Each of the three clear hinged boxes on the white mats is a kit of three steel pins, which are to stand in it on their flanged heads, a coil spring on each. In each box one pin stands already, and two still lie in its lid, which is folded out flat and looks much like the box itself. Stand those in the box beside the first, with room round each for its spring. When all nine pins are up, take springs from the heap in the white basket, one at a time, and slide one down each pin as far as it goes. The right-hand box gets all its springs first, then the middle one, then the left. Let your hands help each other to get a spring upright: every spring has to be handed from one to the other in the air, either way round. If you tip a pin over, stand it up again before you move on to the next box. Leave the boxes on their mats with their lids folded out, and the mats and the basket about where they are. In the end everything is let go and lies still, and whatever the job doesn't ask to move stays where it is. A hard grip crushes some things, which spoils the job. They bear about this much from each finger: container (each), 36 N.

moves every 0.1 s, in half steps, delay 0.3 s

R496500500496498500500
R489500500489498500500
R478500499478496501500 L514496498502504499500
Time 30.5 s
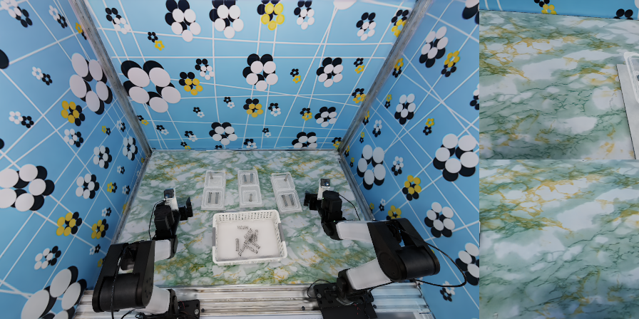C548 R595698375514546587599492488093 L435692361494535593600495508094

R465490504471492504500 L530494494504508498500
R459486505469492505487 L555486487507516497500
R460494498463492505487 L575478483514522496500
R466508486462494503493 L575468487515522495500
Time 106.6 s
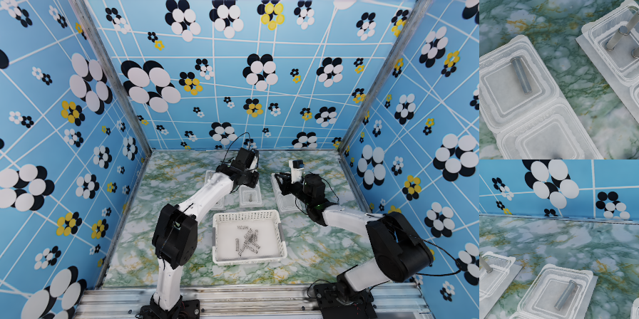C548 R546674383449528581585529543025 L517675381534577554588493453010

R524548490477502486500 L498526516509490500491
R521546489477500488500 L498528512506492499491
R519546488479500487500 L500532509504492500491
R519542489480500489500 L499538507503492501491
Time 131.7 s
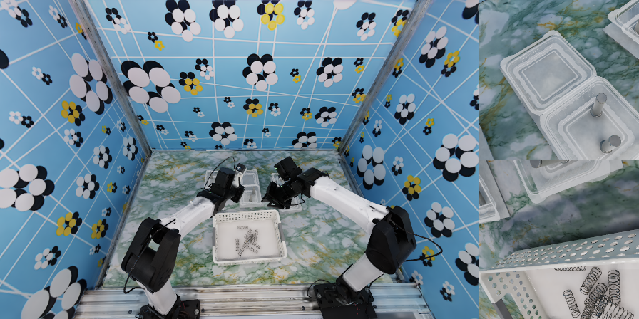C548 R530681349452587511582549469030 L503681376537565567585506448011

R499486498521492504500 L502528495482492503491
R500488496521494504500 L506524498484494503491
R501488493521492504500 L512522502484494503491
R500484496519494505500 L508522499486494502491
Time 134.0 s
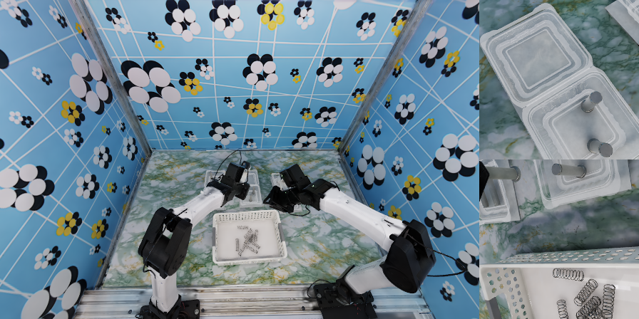C548 R531679348450583523582554483030 L507689378531575558588500452011

L520512535510500493491
L519514533508500494491
L514520527506500498491
L511518519
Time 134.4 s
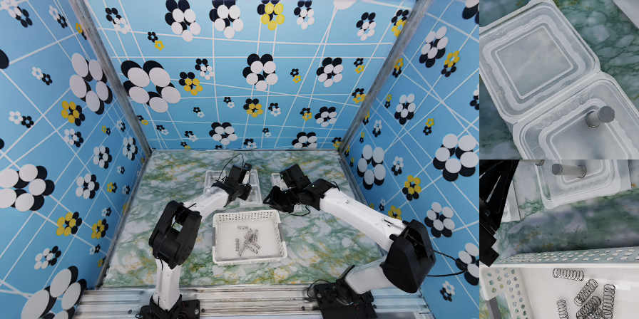C548 R531679348450583523582554483030 L509696382532575559588500452011

L509512516
L509508516506500498491
L508508514
L507512510502500499491
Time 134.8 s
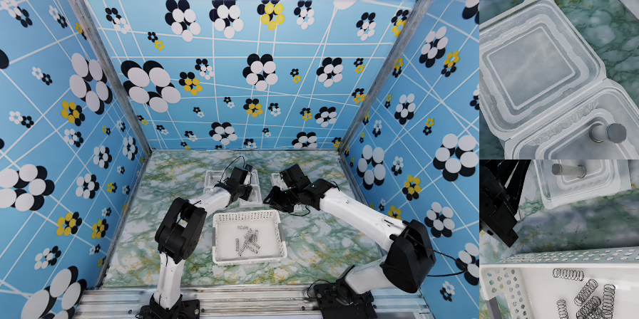C548 R531679348450583523582554483030 L510701384531575558588500452011

L507510510
L507506510
L507502510
L507500510
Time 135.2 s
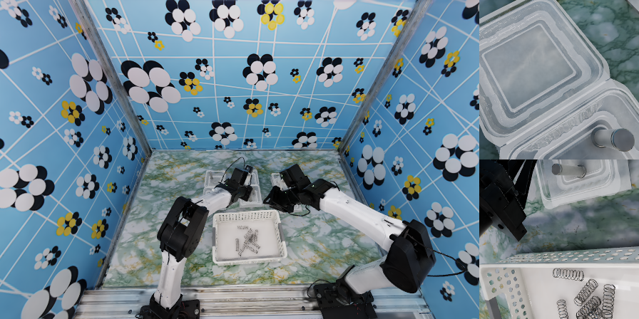C548 R531679348450583523582554483030 L511703385531575558588500452011

L507498510
L506498508
L505498507
L505498507
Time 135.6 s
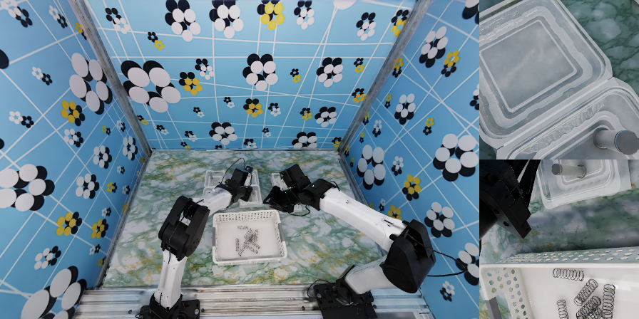C548 R531679348450583523582554483030 L511704385531575558588500452011

L505498507
L505498507
L504498505
L502498504
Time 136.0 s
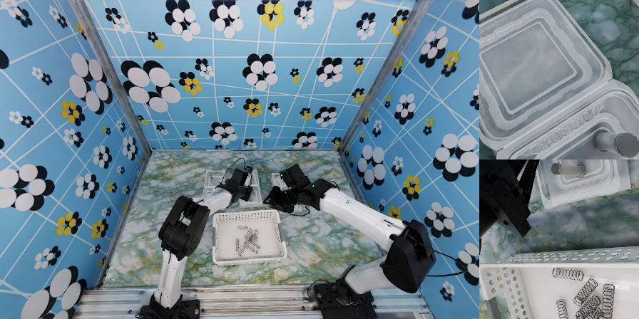C548 R532679348450583523582554483030 L511704385531575558588500452011

hold
hold
hold
L500500500500500500514
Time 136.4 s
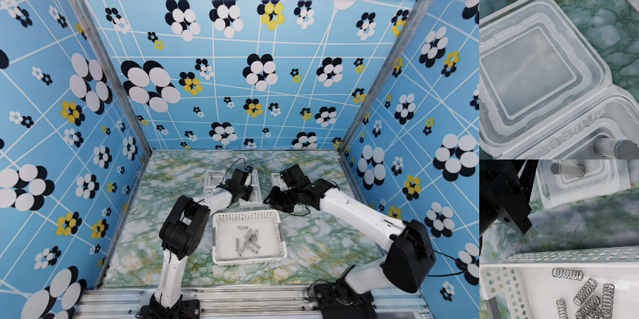C548 R532679348450583523582554483030 L511704386532574559588500452011

L500500500500500500506
L500498500500500500511
hold
L499484498502500499500
L500470500506500498500
L501442502510500493500
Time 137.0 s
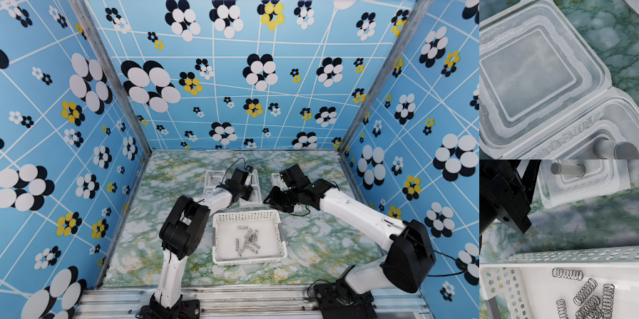C548 R532679348450583523582554483030 L512704386532574559588500452021

L501412502516500491500
L501410502516500491500
L494402501514498492500
L484410498508494492500
R498500501504500500500 L463438490495486498500
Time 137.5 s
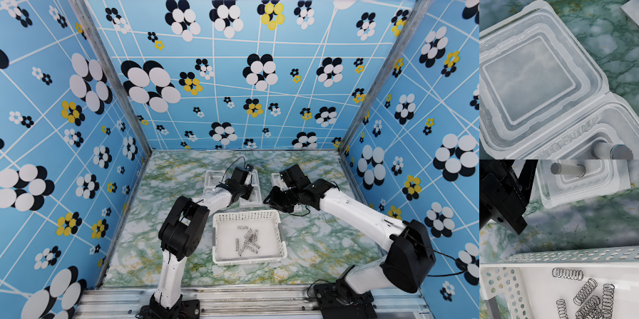C548 R532679348450583523582554483030 L512700387533572561588500452023

R496500500511498500500 L443456483481480502500
R492498501524494500500 L426480475470476506500
R486492508538490501500 L408498474461470510500
R480486515549488503500 L401510467455468513500
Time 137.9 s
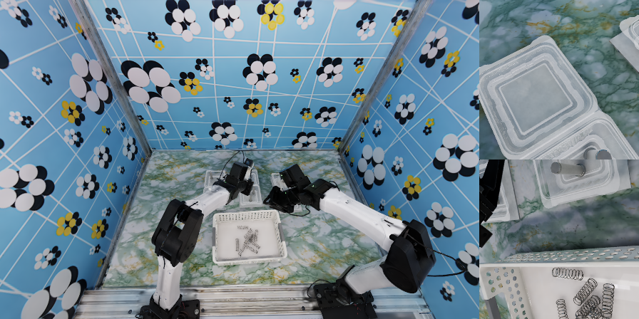C548 R531680348450584522583554484030 L511690386533570563589498455023

R477482523555486502500 L400516460454468514500
R476480526560486502500 L404526454450470515500
R475476528564486503500 L404536450446470517500
R475474528563486505500 L406544449445470515500
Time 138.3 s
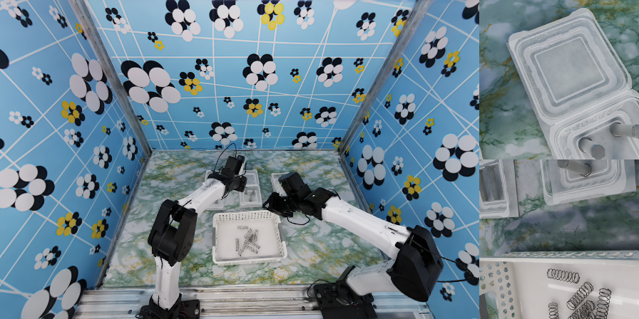C548 R530681345449580532584554497030 L500689385522581555595495468023

R476468530561488504500 L412548447448472516500
R478464534553492506500 L424544446454476514500
R479464531546494506500 L437534451460480513500
R483466527540494507500 L446526456465484511500
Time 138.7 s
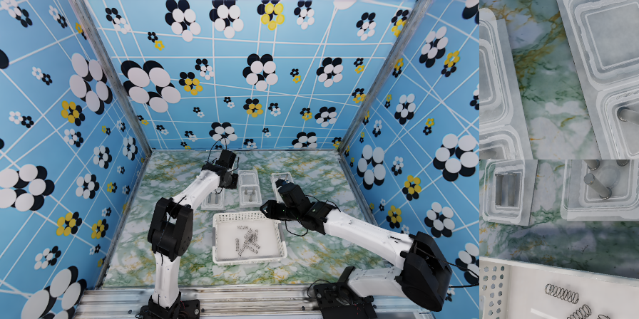C548 R528683345447573544584552515030 L490691383513590542598495481023

R485470522535494506500 L451520462469486509500
R486470519531496506500 L454518463474486509500
R487472516528496505500 L457518466475488508500
R489472516524498505500 L464516468479490507500
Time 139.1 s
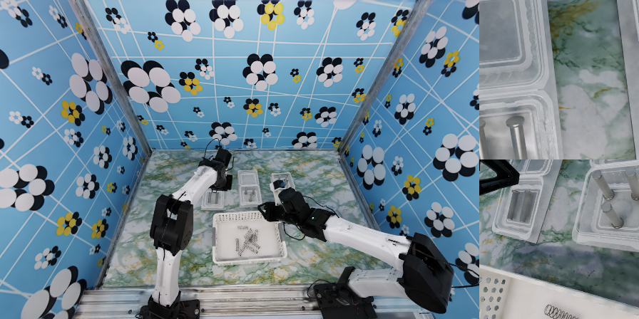C548 R526682347444563554582548529030 L482695380506596528600497491023

R491474515522498506500 L466514471479492507500
R490476513522498506500 L464514472479490507500
R492478512522498506500 L465514474479490507500
R491478510519498505500 L468512472483492505500
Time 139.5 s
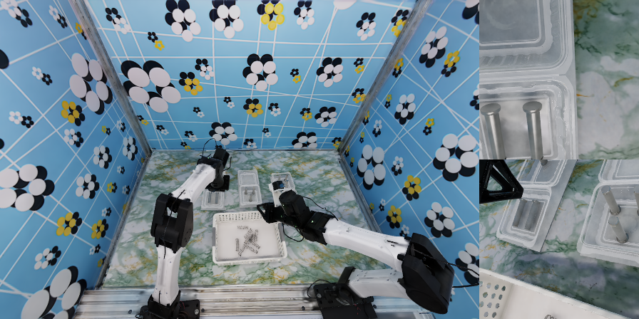C548 R525681348443559557582546534030 L479696378503597523600498495023

R494476511515500504500 L473510473485494505500
R494476511513500505500 L478510475486496504500
R496478511511500504500 L479508476487496506500
R496480511509500505500 L482508477489496505500
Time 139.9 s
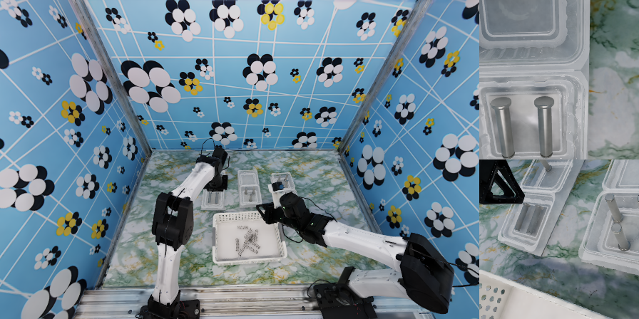C548 R524681348442556559581544538030 L477696378502598519600499497023

R497484508508500503500 L480508478489496505500
R499488507506502504500 L483508481491498504500
R500494504 L486506487493498503500
L493504490
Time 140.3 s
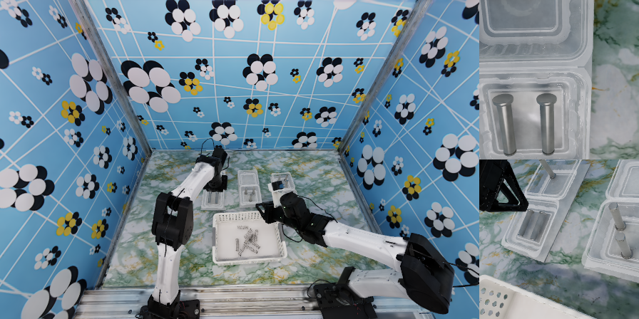C548 R524679349441553561580544540030 L477696377501598518600499498023

L497504493
R502504499 L501504497
R499504498
hold
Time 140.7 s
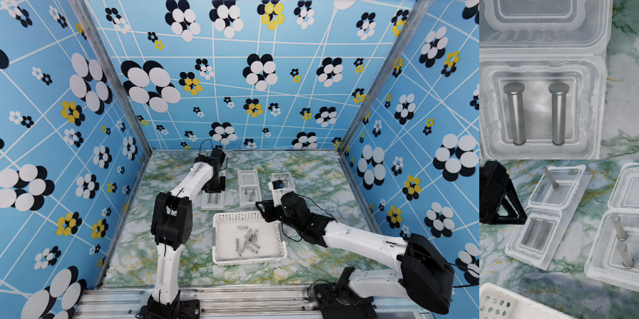C548 R523677349441551562580544540030 L475697375500599515600500499023

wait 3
L502514504
L501524508
L502542514
L502550519500502500500
L501544523
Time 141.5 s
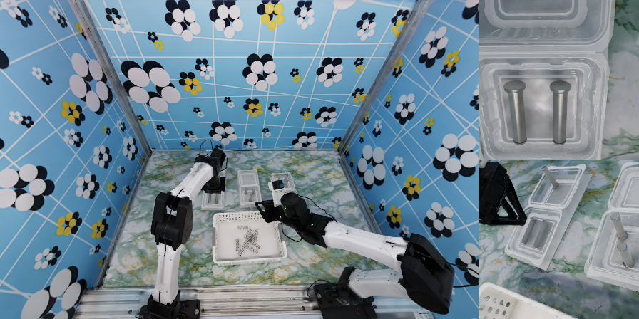C548 R523678349441551562580544541030 L475698375500599514600501499023

L501536522
L500528520506502498500
L498522516506502498500
L499520513
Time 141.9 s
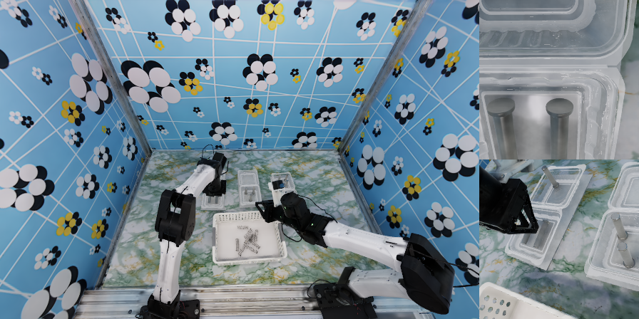C548 R523678349440551562580544541030 L475707376499599511600501499023

L499518513
L499518513
L498514512
L500512509
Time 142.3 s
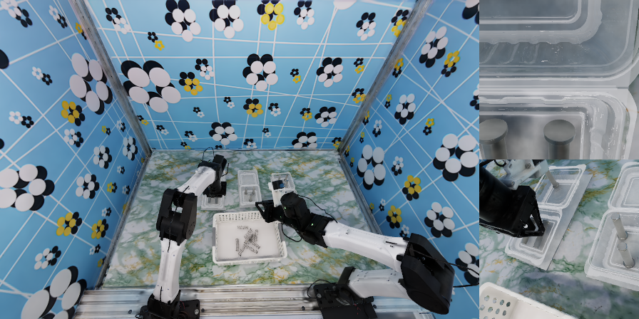C548 R523678349440551562580544541030 L475710377499599512600501500023

L500510509
L500508509
L499506507
L499504507
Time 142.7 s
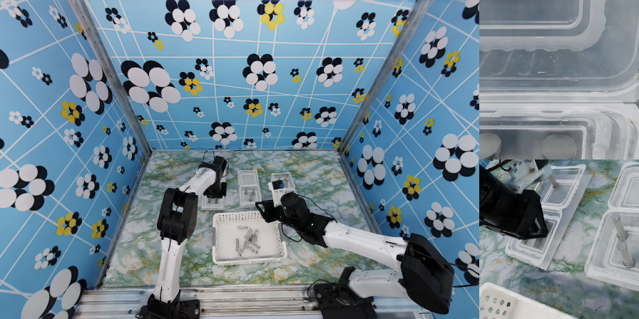C548 R523678349440551562580544540030 L475712378499599512600501500023

L499502507
L499502507
L499500507
L498500505
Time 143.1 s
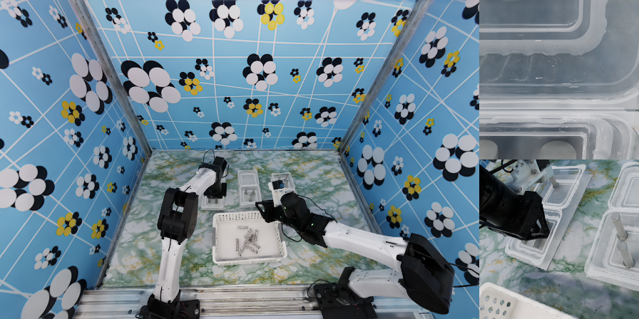C548 R523678349440551562580544540030 L475713378499599513600501500023

hold
hold
hold
hold
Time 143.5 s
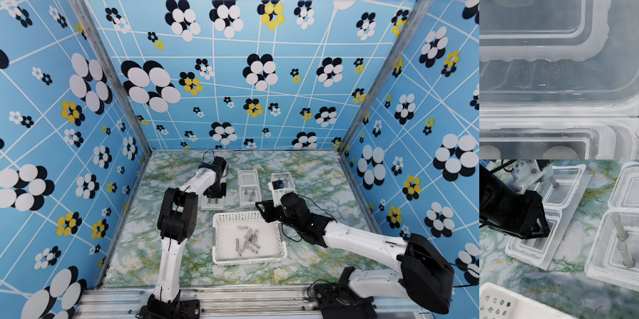C548 R523678349441551562580544540030 L474713379499599514600501499023

hold
L501500497500500500478
L502500499500500500478
L502500499500500500491
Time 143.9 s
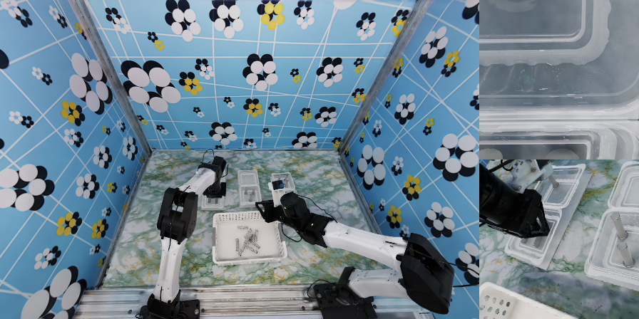C548 R523678349441551562580544540030 L474713379499599514600501498023

L500500500500500500491
L502500499500500500491
L500492500
L501486502504500498491
L502466506507500497491
L502446510512500497491
L504416514519500494491
L503388516525500493491
L503388518525500493491
L507384517524496490491
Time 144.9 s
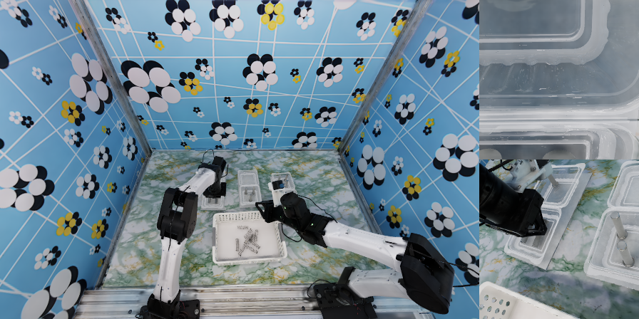C548 R523678349441551562580544540030 L475712379500599514600501498010

L511390510519492488491
L519402503506486480491
L526404500500478474491
L531416491490472467491
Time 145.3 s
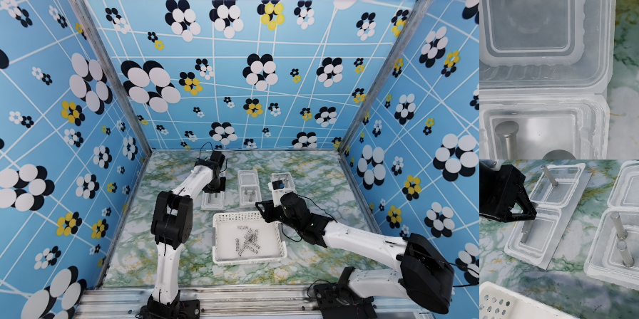C548 R523678349441551562580544540030 L475701380502597523600498499010

L531434482479468468491
L532454473472466464491
L533470470465466465491
L534480463461466465491
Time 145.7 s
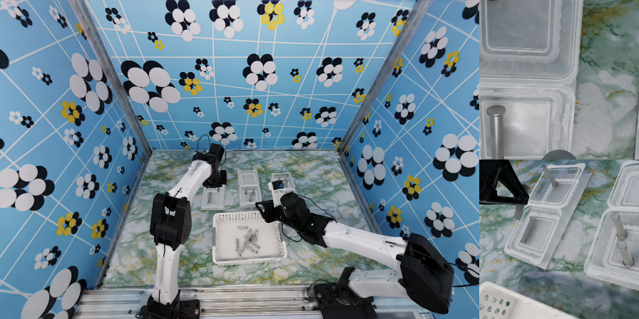C548 R523678349441551562580544540030 L479691381511597523599487507010

L535476465461466465491
L536470467463466464491
L538466468463466464491
R499498503504498500500 L538466468463466464491
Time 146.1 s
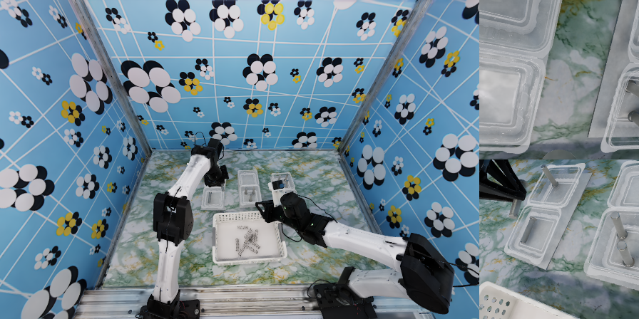C548 R523678349441551562580544540030 L483688378523597512594474525010

R497498503508496499500 L539468470463466464491
R491494510522494499500 L539466470463466464491
R487490514532490499500 L540464472463466464491
R482482519544488501500 L541462474464466461491
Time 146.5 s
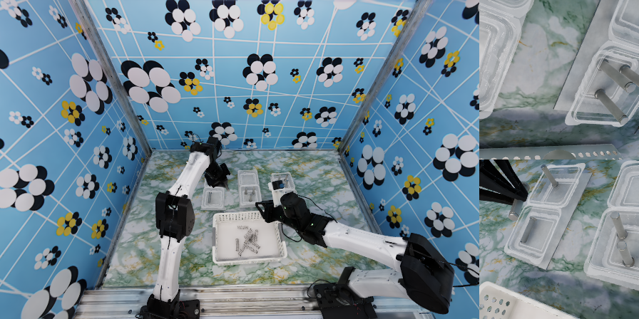C548 R523678349441551562580544540030 L488685375537593502584466543010

R477470523551486502500 L542462475464466461491
R474460526558484503500 L542462475462466462491
R473454527561482506500 L542456475464466461491
R476450526561482506500 L541450480468468462491
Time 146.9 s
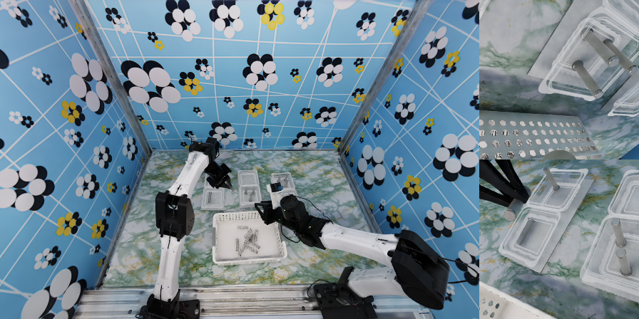C548 R522681350439546565579537548030 L493683371552585494570462561010

R477448523557484506500 L538444481473470464491
R481446517551486506500 L532432488482474469491
R484448513544488507500 L529428492487478471491
R490456511538488507500 L525432493491480474491
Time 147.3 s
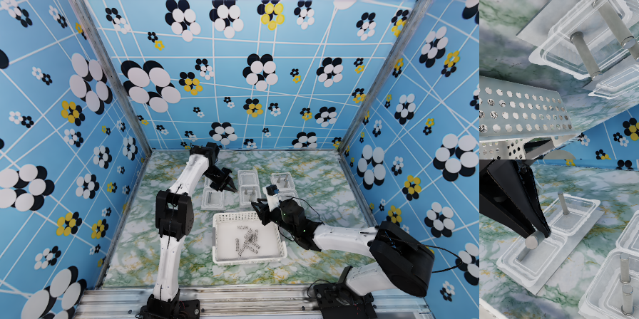C548 R519680354434531569575522562030 L498685367566574486552469580010

R491464510535490506500 L525440492489482474491
R492470508532490504500 L522444490490484476491
R492472506529490503500 L521442493492484477491
R493470505528490503500 L521442493493486479491
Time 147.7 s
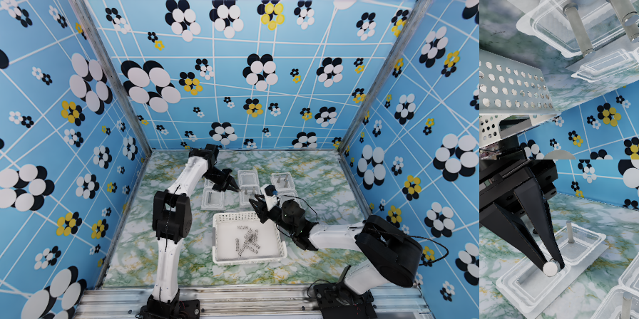C548 R517677356431519570572514568030 L501682365573567487542471586010

R497474503521494504500 L517442495497490482491
R498476501515494504500 L514444498500494485491
R500478500512496503500 L511450495502498488491
R500484500510496502500 L508454494502498490491
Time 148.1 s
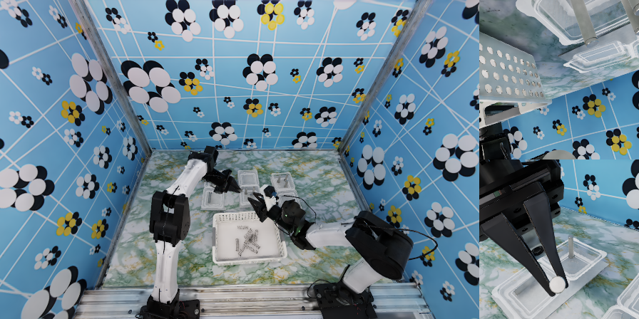C548 R515675357429512569570506571030 L503681365578561489533474591010

R502486499508498503500 L508454492502498490491
R502490499505498502500 L508454492502498490491
L506460493503500492491
L505474496
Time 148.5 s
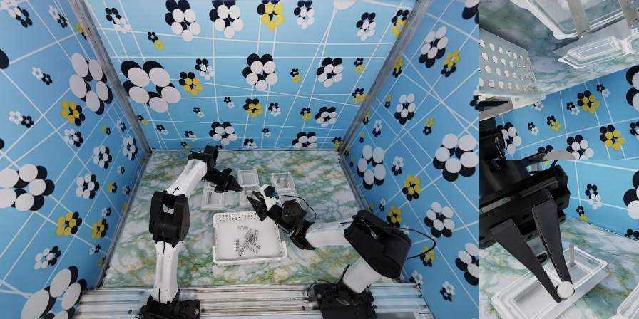C548 R515674357428509569569504572030 L504680365579560489532474591010

L503490497
hold
hold
hold
